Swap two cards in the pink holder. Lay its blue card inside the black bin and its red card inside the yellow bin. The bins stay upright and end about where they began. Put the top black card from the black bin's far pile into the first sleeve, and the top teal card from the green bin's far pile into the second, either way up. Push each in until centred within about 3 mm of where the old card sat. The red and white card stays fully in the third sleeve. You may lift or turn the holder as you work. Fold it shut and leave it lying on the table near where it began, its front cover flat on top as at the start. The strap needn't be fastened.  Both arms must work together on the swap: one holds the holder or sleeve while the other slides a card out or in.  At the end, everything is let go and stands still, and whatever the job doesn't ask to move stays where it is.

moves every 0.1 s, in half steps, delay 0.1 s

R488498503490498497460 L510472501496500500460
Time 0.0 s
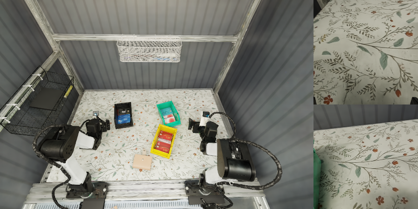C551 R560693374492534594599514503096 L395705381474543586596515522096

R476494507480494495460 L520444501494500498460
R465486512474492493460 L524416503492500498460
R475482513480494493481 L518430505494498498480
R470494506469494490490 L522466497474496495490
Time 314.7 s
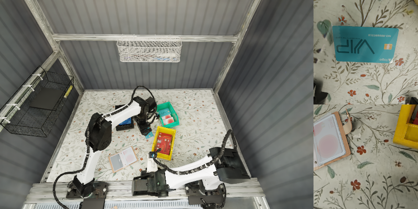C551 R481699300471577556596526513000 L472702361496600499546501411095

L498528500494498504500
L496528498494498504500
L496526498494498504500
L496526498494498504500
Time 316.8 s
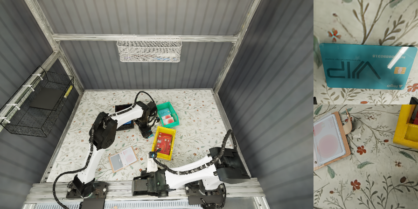C551 R481699300471577556596526513000 L472715362495600497547499412095

L500508500
L500504500
hold
hold
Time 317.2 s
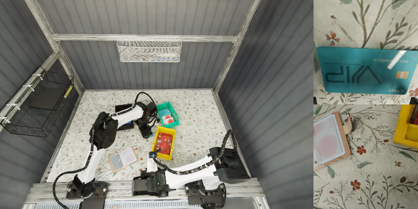C551 R481699300471577556596526513000 L472716363495600497547499412095

hold
L500508500
L500514498
L502516498500502502500
L502518498
L504514502
L502514502
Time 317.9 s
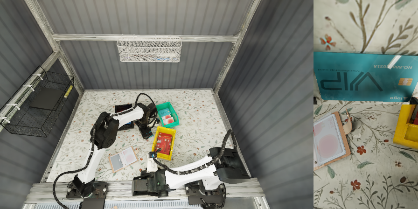C551 R481699300471577556596526513000 L472718362494600496547499412095

L502514502
L502518502
L502518502
L502518502
L504518500
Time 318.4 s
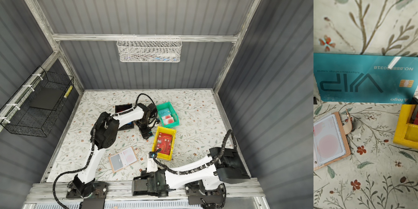C551 R481699300471577556596526513000 L472719362494600496546500411095

L504518500
L504518500
L504518500
L504518500
L504518500
L502518500
L502518500
L502518500
L504518500
L504510500
L504500500
L506498500
L506496500
L506496502
L506496502
L506496502
L506496502
L506496502
L504496502
L502496502
L502496500
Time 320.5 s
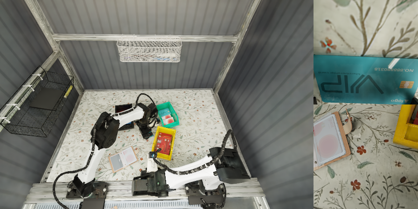C551 R481699300471577556596526513000 L473719363494600497546500411095

L502496500
L502496500
hold
hold
hold
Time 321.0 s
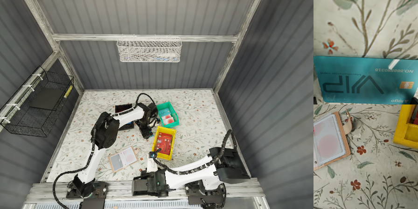C551 R481699300471577556596526513000 L473718363494600497546500411095

hold
L500500498
L502504498
L502508498
L502512498
L502516498
L502518498
L502518498
L502516496
L500516496
L500516496
L500516496
L500516496
L500516496
L500516496
L500516496
L500516496
L500518496500502500495
L500520496500502500495
